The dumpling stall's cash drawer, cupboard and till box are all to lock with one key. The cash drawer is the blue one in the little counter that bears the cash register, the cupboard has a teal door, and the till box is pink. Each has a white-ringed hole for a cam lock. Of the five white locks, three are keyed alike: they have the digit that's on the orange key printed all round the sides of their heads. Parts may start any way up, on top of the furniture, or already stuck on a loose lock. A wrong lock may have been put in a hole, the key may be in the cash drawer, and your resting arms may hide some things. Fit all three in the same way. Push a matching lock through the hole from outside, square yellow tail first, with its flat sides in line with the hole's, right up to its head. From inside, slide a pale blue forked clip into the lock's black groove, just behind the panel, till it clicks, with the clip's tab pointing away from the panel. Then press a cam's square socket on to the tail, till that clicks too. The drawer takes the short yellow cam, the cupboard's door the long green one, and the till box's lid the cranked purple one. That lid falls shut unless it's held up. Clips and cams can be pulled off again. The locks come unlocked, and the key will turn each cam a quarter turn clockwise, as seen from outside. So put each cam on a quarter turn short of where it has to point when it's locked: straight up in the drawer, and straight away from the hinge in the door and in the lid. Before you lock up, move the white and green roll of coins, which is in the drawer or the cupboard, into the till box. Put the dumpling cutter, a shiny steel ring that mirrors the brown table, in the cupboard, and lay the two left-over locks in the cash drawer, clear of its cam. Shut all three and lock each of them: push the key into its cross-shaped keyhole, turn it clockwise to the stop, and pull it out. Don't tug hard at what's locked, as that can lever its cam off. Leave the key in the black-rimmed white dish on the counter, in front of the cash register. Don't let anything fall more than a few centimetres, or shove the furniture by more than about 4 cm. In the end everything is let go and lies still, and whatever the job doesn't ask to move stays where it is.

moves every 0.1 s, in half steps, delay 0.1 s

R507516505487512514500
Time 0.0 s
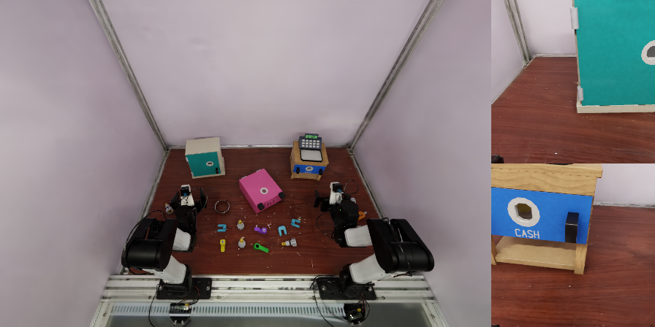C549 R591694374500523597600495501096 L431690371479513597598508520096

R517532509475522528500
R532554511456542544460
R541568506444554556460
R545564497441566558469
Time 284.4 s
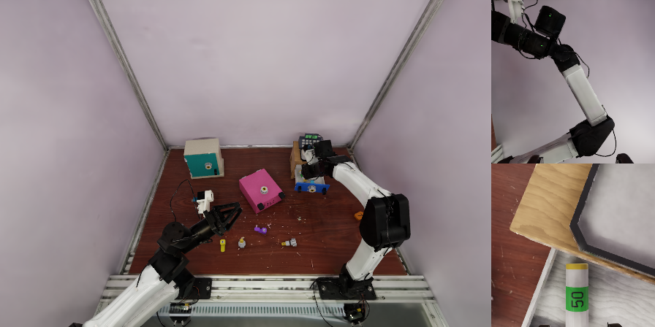C549 R568685395487584553597499525033 L494638323585483551491402482046

R493560508492500498500
R494558506492500498500
R496558505492500498500
R496560505492500498500
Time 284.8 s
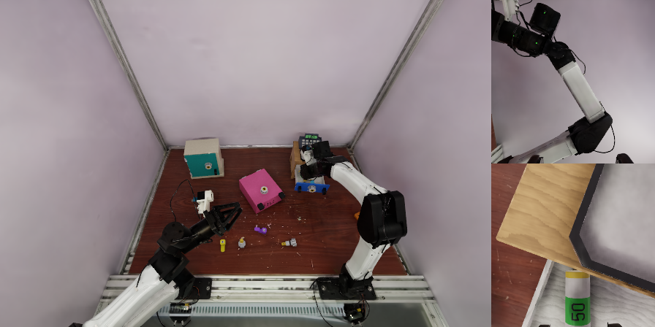C549 R568688396487584552597499525033 L494638323585483551491402482046

R497562502491500496500
R496558500491500496500
R496552498492500498500
R498548497492500498500
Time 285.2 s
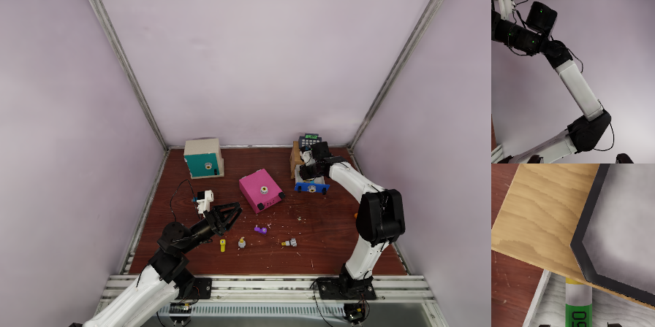C549 R568690396487585551597500525033 L494638323585483551491402482046

R499548498492500498500
R499546498492500498500
R499546498492500498500
R500540496492500498500
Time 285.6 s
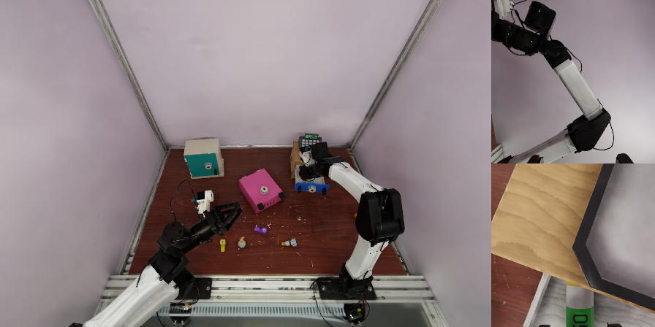C549 R568692396487586550597500525033 L494638323585483551491402482046

R498526497
R498508501
R499504498
R501504497
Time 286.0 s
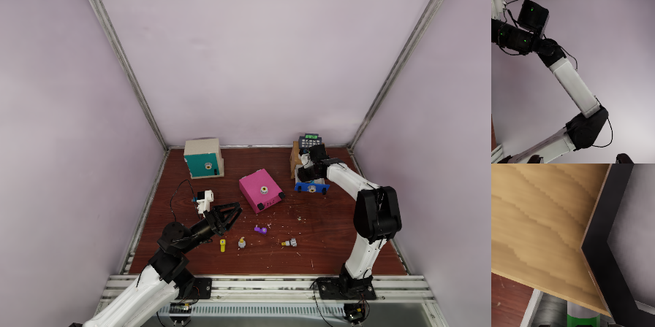C549 R567695396487586549597500525033 L494638323585483551491402482046

hold
hold
R501502497500500500467
R501502497500500500467
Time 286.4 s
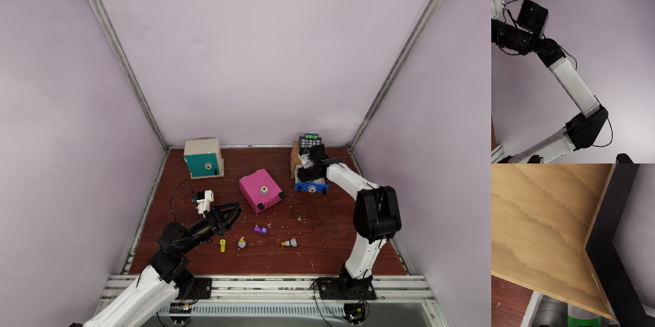C549 R567695396488587549597500525020 L494638323585483551491402482046

R501500497500500500482
R501500497500500500482
R501500497499500498482
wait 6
R500468493 L506514503511498507500
R502434487 L515530505521494516500
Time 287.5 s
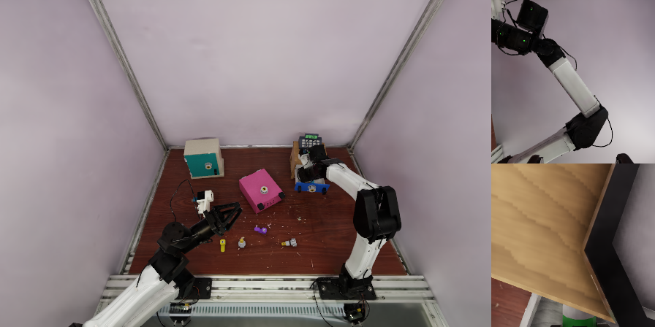C549 R567695396488586549597499525020 L494638323585483551491402481046

R504416486 L517538513527490523500
R504402491 L517536518530486529500
R503390498508500502490 L513526522537482532500
R503386501511500503490 L511526523541480534500
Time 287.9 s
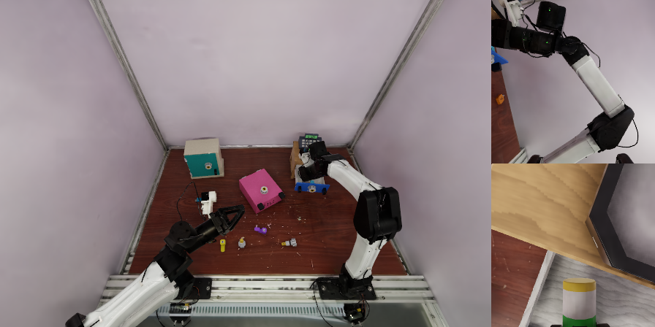C549 R568690393489589544597499526020 L497644325585488552503404472046

R503388498511500503490 L513534527546478540500
R506394490511500503490 L515540530550476547500
R506402490514500504490 L515544530551476551500
R506408494516500504490 L514542529552476553500
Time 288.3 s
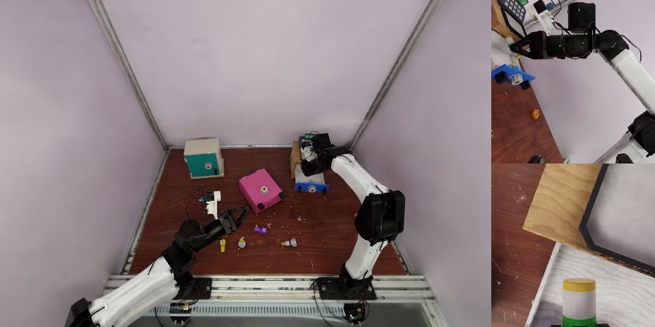C549 R568679392489589544597499526020 L500651329582495558528416454046

R503442505514500504490 L512542528553478555500
R501474513511500503490 L509542527554478557500
R500480516511500503490 L507546528555478563500
R500480516511500503490 L507548528558478568500
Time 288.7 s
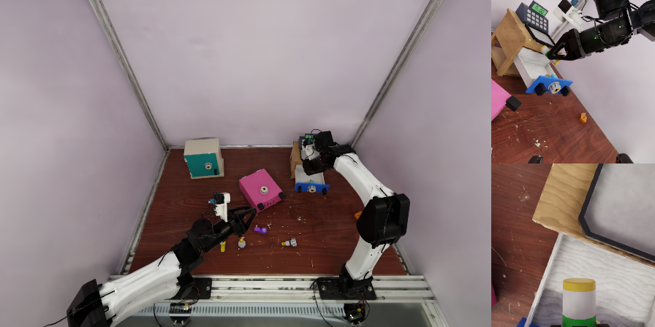C549 R568677391489589544597499526020 L504660333577505564554440441046

R501478518511500503490 L511534531562478570500
R501476518512500505490 L512516532565478571500
R501476518512500505490 L511518531564482574480
R500478516511500503490 L510518529563482577480
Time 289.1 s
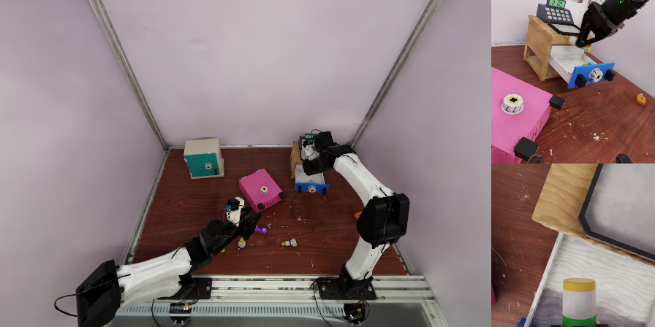C549 R568676391489589545597499526020 L506669336569515571573481434037

R500480512508500502490 L509518527561486578489
R501482509508500502490 L510520524560486579500
R501484506 L509520523557488578500
R501486502 L508518521555490579500
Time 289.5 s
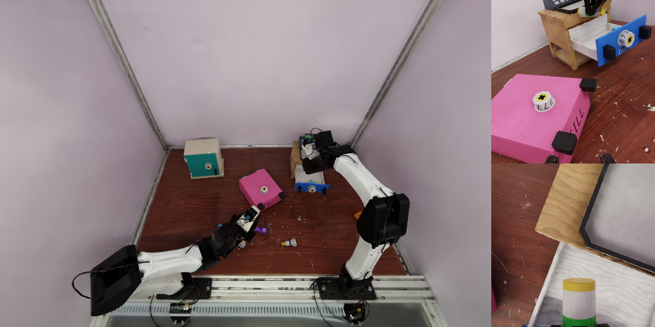C549 R567676393488587547596499526020 L508678339558523578572530437027

R502488499 L507516519553490580500
R501492497 L507516519552490581500
L507516517549492580500
L505516516547492581500
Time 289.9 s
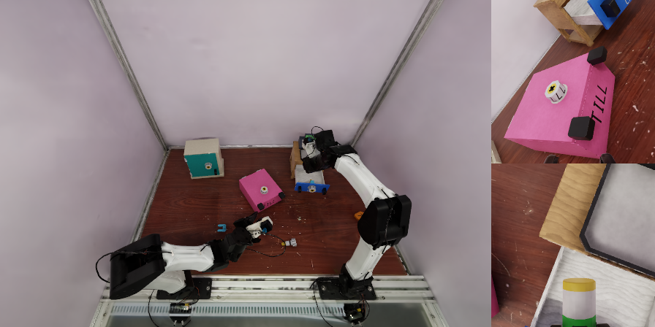C549 R567673393487586549596499527020 L510686340547527584550571450027

R502504499 L504512514543492577500
R502504499 L504510511540494572500
R502504499 L506506510534494563500
R502504499 L505506509531494558500
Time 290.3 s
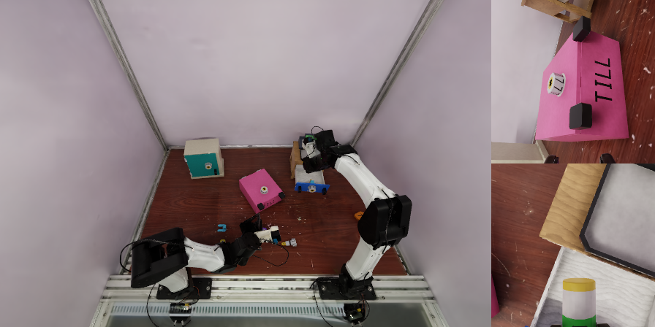C549 R567673393487586549596499527020 L510691340536527589517592465027

R502504499 L507502508526494545500
R502504499 L508498507520496535500
R502504499 L502502520511494523500
R502504499 L499508533506492518500
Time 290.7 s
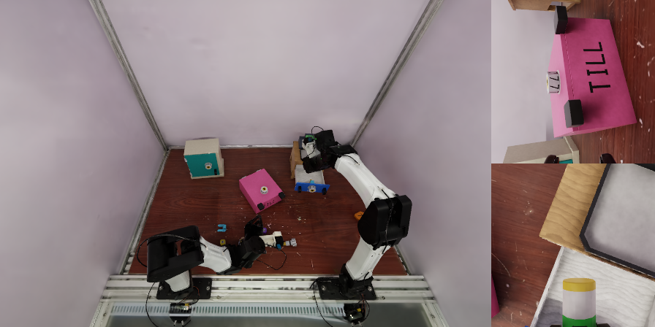C549 R567673393487586549596499526020 L511694341530526592496597474027

R502504499 L498506529502492511500
L499504522501494506500
L502498511
L502498508
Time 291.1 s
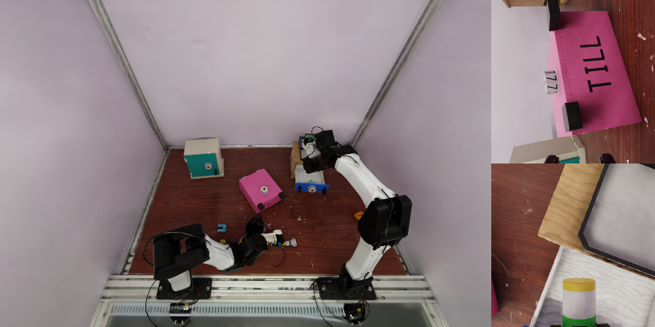C549 R568674393487586549596499526020 L511695343527526592492596475027

L502498508
L502498508
L500500507
L498500504
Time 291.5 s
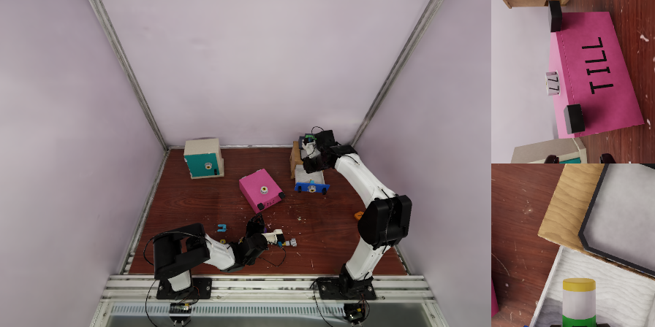C549 R568674393487586549596499526020 L512694344527526593493597475027

hold
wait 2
L505502516502502499500
L514504531
L517506541
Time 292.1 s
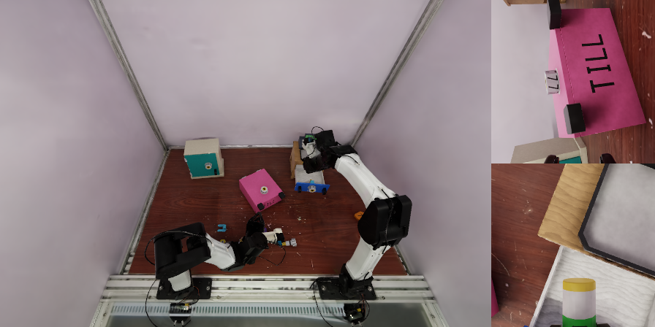C549 R568674393487586549596499526020 L511696346525526593491596475027

L519502537501506495500
L518496522500508493500
L519496517500508493500
L520498514501506495500
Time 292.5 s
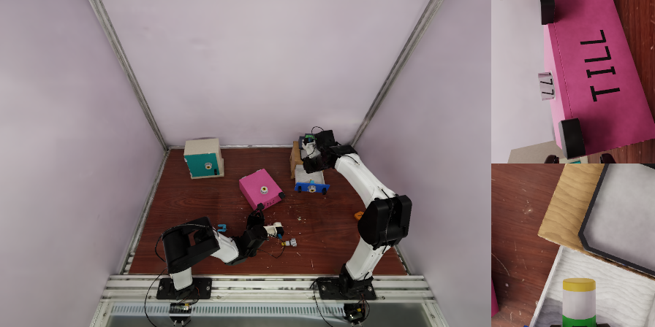C549 R568674393487586549596499526020 L511697352524527593491596475027

L519500517501506495500
L514500513501506495500
L512498512501504495500
L512498512501504495500
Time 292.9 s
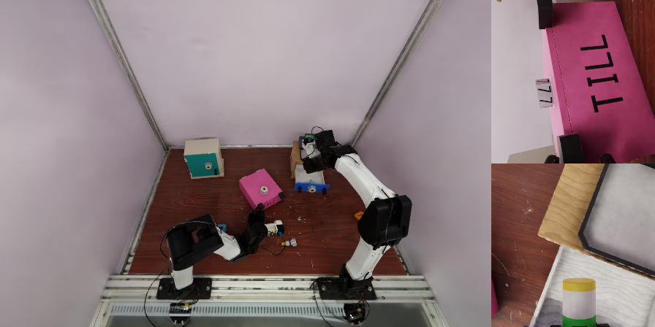C549 R568674393487586549596499526020 L512698354525527593491596475027

L513498514
L512500512
L510498506
L510496501
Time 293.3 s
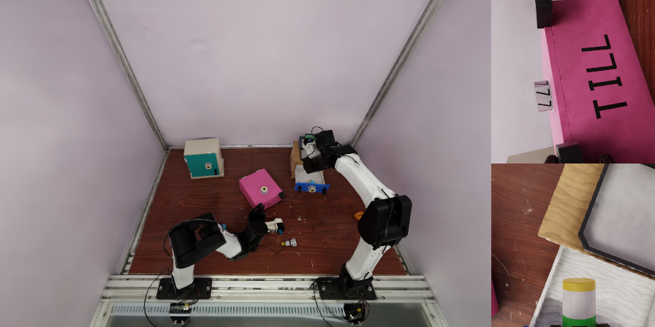C549 R568674393487586549596499526020 L513698357524527593491596475027

L509494499
L509494499
L509494499
L506496499
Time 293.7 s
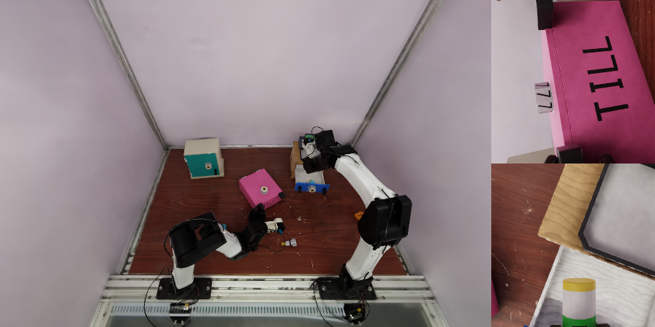C549 R568674393487586549596499526020 L513698357525526593492597475027

L504498500
hold
hold
hold
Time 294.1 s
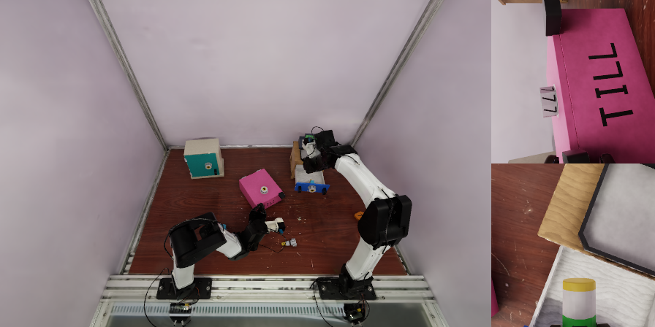C549 R568674393487586549596499526020 L514697357527525593494597476027

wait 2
L495498496490498499500
L491492492480498498500
L489478493473498493500
L490458494470498485500
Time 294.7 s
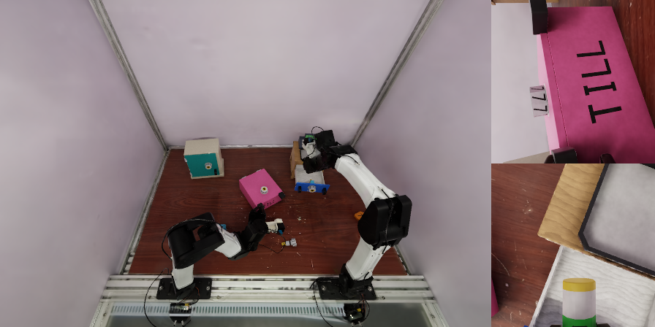C549 R568674393487586549596499526020 L513697356527531591493595470027

L492454498467498480500
L490458499465498479500
L485452502455496475500
L479442503448496470500
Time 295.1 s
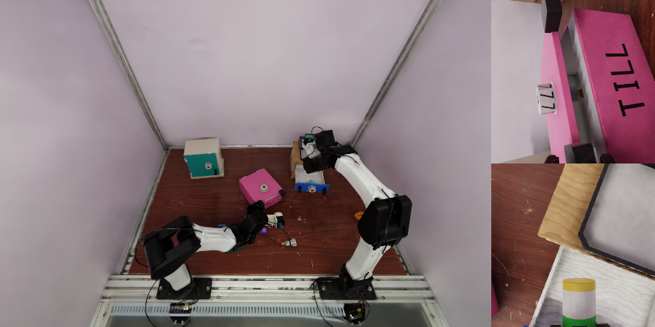C549 R568674393487586549596499526020 L513690357530542585502589455027

L475436512443494466500
L473440518440494465500
L470442524439492464494
L467440524439492464494
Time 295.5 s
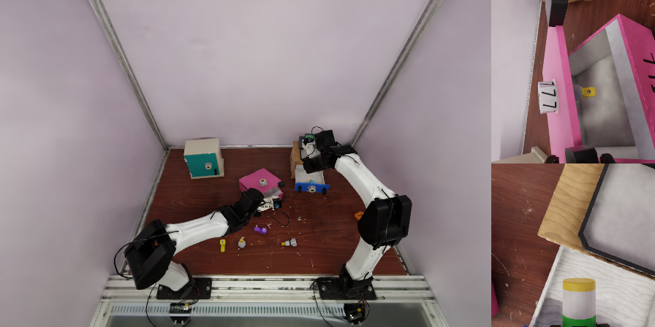C549 R568674393487586549596499526020 L510679363535555576517576437026

L467434526440492461495
L466436529440492461500
L466450534442494464500
L470462532444496468500
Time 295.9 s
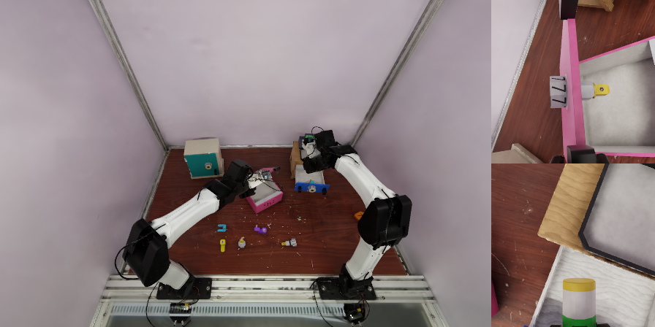C549 R568674393487586549596499526020 L502665375543564563538551423020

L475474524452498473500
L479480519458498476500
L484486512460500479500
L485486511461500481500
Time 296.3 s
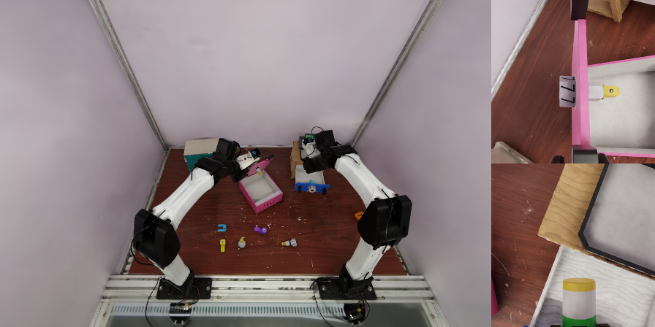C549 R568674393487586549596499526020 L497660384549569553546531417020

L488488512472500484500
L492488509481498488500
L498488501492502493500
L505484501500506496500
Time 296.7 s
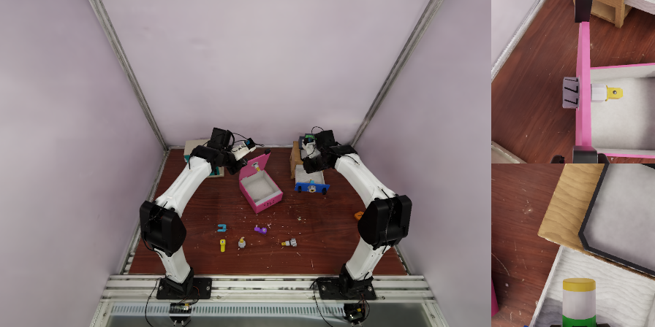C549 R568674393487586549596499526020 L495658389552570548549521416020

L507488496501506497500
L506492494
L504492495
L504492495
